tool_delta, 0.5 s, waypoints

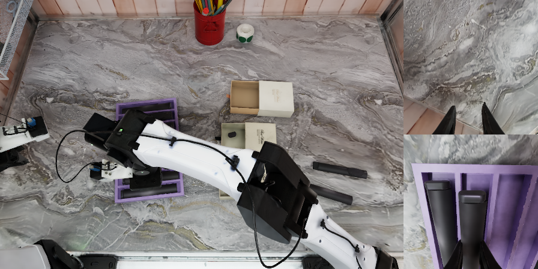R -136 666 182, -7 100 -2, -12 2 99, 20. L -416 595 213, 10 98 16, 44 10 -89, 32. Camera 693, -1 92 40, 100 1 0

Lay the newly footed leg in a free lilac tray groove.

R505502497500503500480 L500500500500500500500
